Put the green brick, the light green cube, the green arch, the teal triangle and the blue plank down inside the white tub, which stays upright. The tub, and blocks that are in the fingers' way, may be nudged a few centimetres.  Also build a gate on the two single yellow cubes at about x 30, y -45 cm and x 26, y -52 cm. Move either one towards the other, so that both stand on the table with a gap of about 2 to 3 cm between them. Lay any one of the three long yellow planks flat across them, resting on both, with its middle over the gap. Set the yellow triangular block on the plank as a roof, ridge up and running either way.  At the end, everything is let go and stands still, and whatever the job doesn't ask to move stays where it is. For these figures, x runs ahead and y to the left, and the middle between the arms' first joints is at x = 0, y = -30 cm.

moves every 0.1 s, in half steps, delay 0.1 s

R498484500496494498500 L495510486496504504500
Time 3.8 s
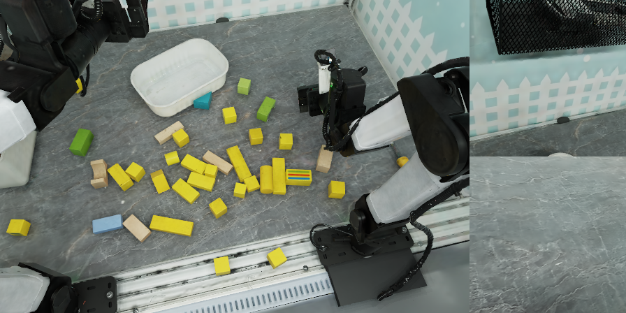C561 R553655389498539592597480511094 L450586376517514598598489485093

R496468500494490496500 L490520471493510508500
R471448506483470491495 L481544438485520517495
R445430516475452484495 L469556409480528525495
R410446519460432477488 L465570383475538532493
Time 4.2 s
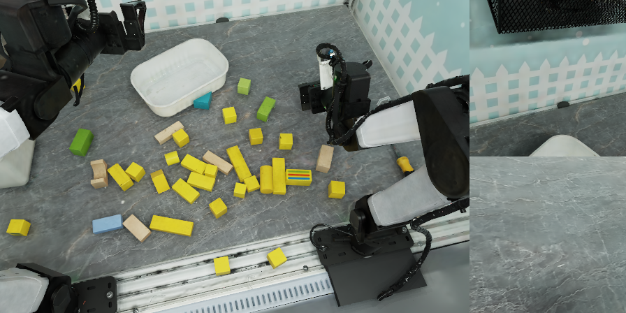C561 R551650389493542590596478518091 L447592371520520596598491481091

R387480507446420470491 L468584369471548536495
R376512494435412465487 L470600363465552539493
R371528484429408464492 L475612360461556541495
R376530474429406464489 L479618354459560543493
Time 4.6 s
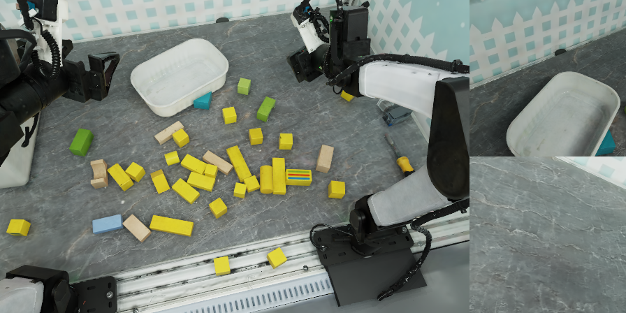C561 R536638398470559575580473553076 L438601352531536588594503466082

R386524467431406465493 L482620348457562541495
R417534456434410467494 L482620344457562541492
R446546444436414469500 L482620340455564539495
R477552432444430474500 L483620336455564537493
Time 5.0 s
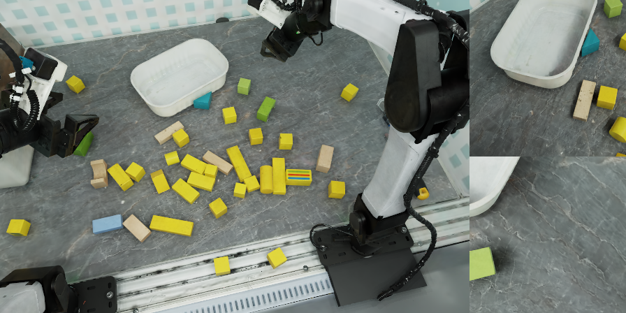C561 R519639404457581541546481587066 L430617333538559571583513445073

R493546431451444480500 L483616332455566535495
R499528436465462489500 L488606341457566533494
R498510450476476496500 L493594351458566531500
R497502462484486499500 L501580382455568533500
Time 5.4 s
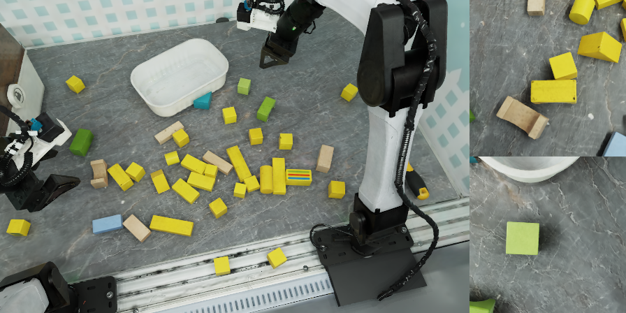C561 R517645399460590514522494597066 L423633312538579547564514425066

R496498474490492501500 L501572408453570538500
R493496481492494503500 L501556438457558533500
R493496483492494503500 L497540456466544529500
R493496487494496504500 L494520467479524518500
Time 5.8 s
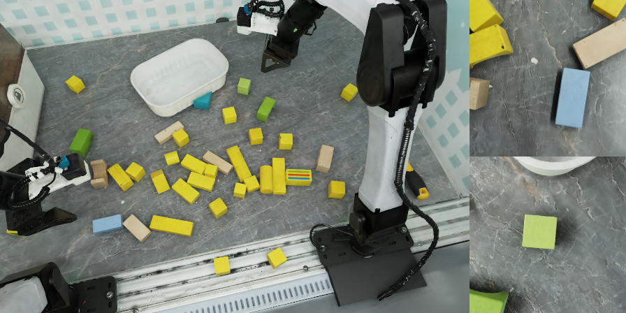C561 R517646397460591510519497598066 L423643302534592519536506407065

R495498492 L496506476487514511500
R496504494 L498498478492506503500
R498504498 L502496480492504501500
L504496480492504499500
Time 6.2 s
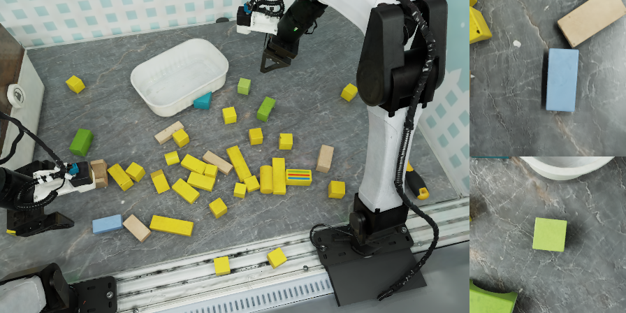C561 R517645395458591508517500598066 L422646301528595513529504405065

L506496480492504497500
L505494484494502498500
L505494490
L502494496
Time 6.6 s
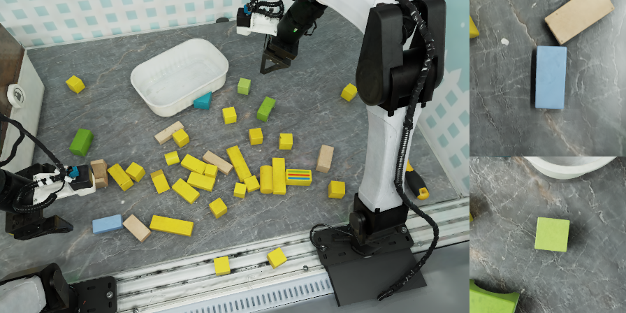C561 R517645395458591507517500598065 L422646299529595509528501404065

L502496500
hold
hold
hold
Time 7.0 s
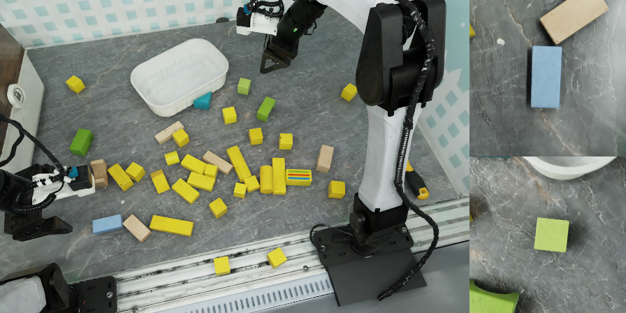C561 R516645395458591507517500598065 L422645298529595509528500404065

R492518501500504500500
R486536503500508500500
R471578506500514500500
R461616507498520498500
R463616513498520498500
R468600522502518498500
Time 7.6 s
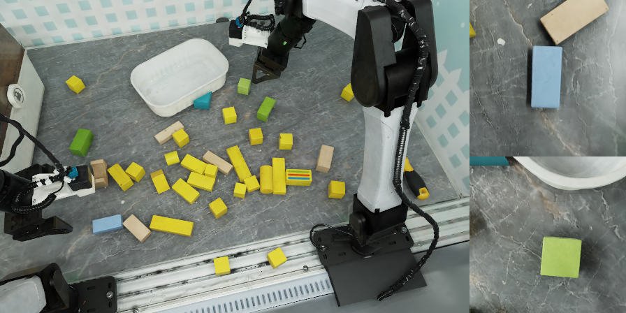C561 R511656394458591507520502598065 L422645298529595509528500404065

R478572526506514498500
R484554525508512499500
R486550519506508498500
R489554513502506496500
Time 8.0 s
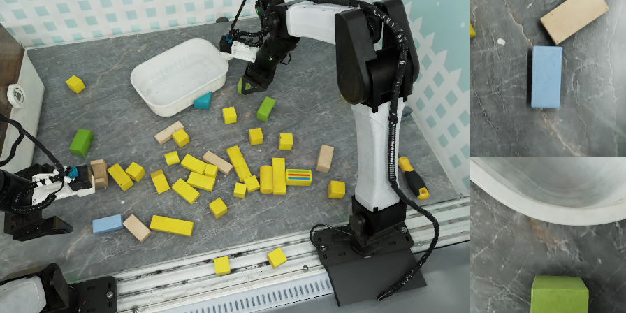C561 R506667397458590510524501597065 L422645298529595509528500404065

R498544506500506496500
R504532502500506496500
R508518503500506496500
R508514501500506496500
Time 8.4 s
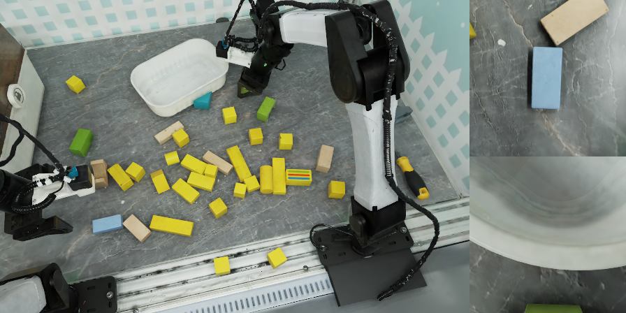C561 R504671398458590511525500597065 L422645298529595509528500404065

R510514499498504496500
R510514499498504496500
R510514497
R508512497
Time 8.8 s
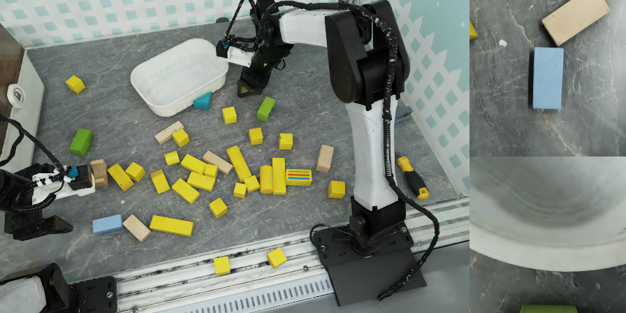C561 R504671398459590511526500597065 L422645298529595509528501404065

R506508496
R504504500
hold
hold
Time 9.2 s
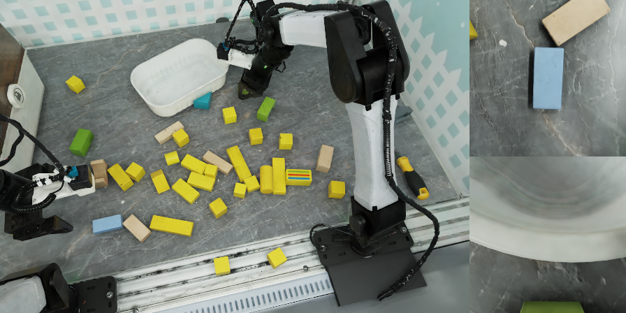C561 R505673397460591511527500596065 L422645298529595509528501404065

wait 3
R500498500500500500460
R500500500500500500460
R500498500500500500460
R500500500500500500471
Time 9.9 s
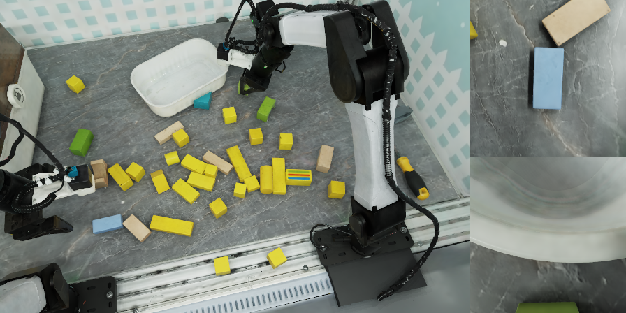C561 R505673397460591511527500596029 L422645298529595509528501404065

R500500500500500500472
R500500500500500500472
R500480500
R500462500
R496416500
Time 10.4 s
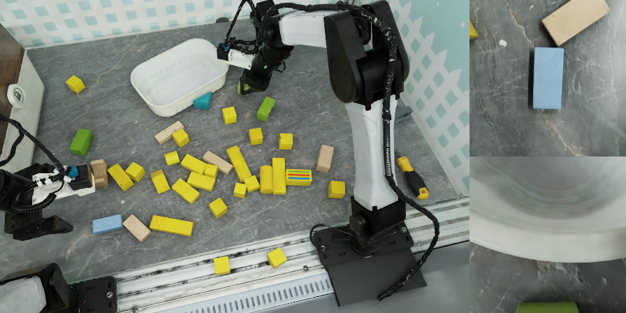C561 R505673397460591511527501596029 L422645298529595509528501404065

R494370502504502502490
R470330504507502509490
R448308496509504513490
R405326485509506517490
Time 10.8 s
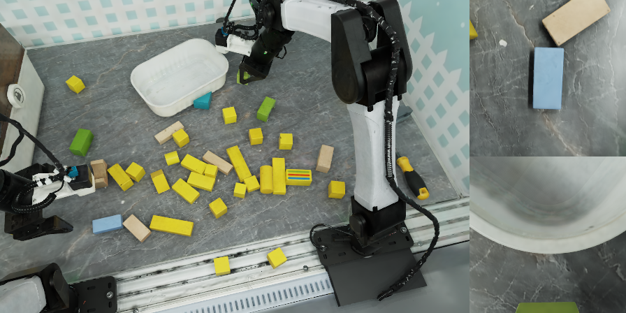C561 R503660399460591511528501596029 L422645298529595509528501404065

R372358472506506521490
R348410464504508522490
R338446471502510524490
R336484487502514524490
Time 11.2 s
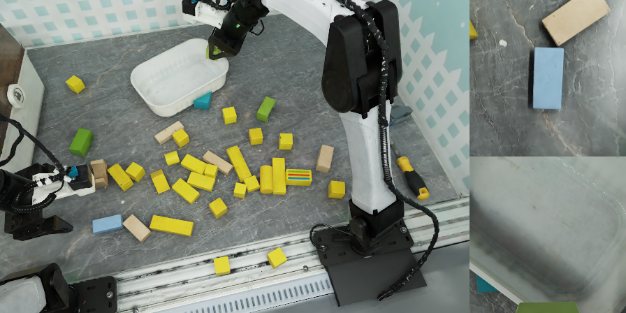C561 R483640396451585516528498596029 L422645298529595509528501404065

R337508502504518524490
R351536509504518520490
R363546513507518517490
R392566520507514511490
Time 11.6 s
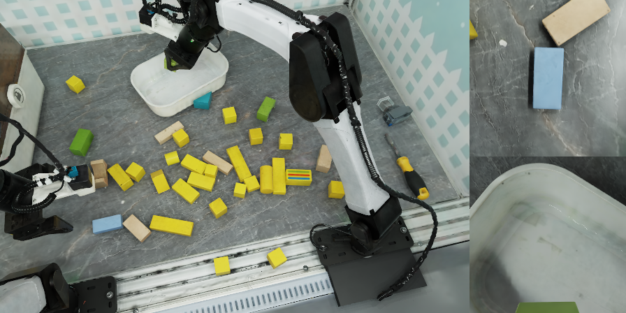C561 R458647392446582517532502595029 L422645298529595509528501404065

R420582522508512505490
R452584522506510500490
R468576524506508498490
R476546522510506503490
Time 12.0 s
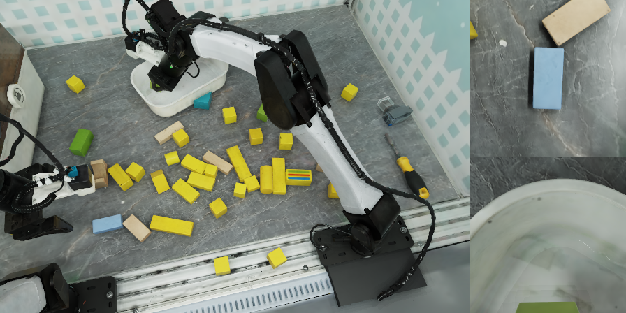C561 R449666392449584517536504593029 L422645298529595509528501404065

R476522520512504507490
R475494516511502509490
R481496507508500507490
R484496503506500504490
